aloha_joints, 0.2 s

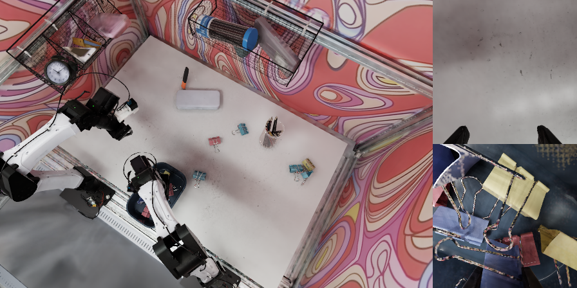R joints 67 112 84 -64 0 -55, 144 23 59, 0 -2 -100, 86 51 -1, 30. L joints -3 75 61 -61 3 12, 265 279 137, 27 -8 -96, -26 -97 1, 56. Camera 156 -215 1037, 26 16 -95, 53 -85 0
[-0.059, 1.301, 1.071, -1.072, 0.051, 0.209, 0.60, 1.163, 1.948, 1.472, -1.121, 0.004, -0.958, 0.32]

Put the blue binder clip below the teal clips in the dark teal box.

[-0.059, 1.301, 1.071, -1.072, 0.051, 0.209, 0.60, 1.178, 1.952, 1.482, -1.104, -0.013, -0.934, 0.00]
